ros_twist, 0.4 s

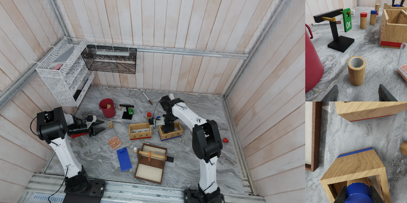R 339 -95 84, -4 12 -99, 100 7 -4, 30. L 350 314 46, 42 -88 -25, -90 -43 0, 54. Camera -106 -41 880, 64 4 -77, 9 -100 2

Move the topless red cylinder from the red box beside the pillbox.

right_twist: {linear: {x: 0.000, y: -0.002, z: -0.013}, angular: {x: 0.00, y: -0.01, z: 0.08}}
right_gripper: {position: 0.019}
left_twist: {linear: {x: 0.000, y: 0.000, z: 0.000}, angular: {x: 0.00, y: 0.00, z: 0.00}}
left_gripper: {position: 0.054}
